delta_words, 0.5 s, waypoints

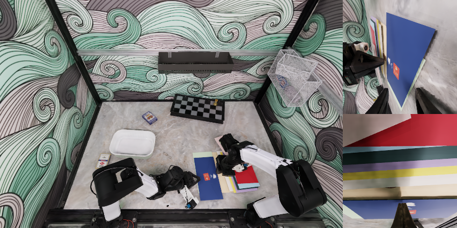R 241 856 337, -24 97 -2, 6 -1 -100, 0. L 119 851 290, 82 51 26, -49 86 -15, 40. Camera 884, 0 76 65, 100 0 0

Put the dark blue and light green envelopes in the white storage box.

R down 13 away 1 tipaway 0 L left 1 down 10 tipnear 1 tipleft 1 open 1
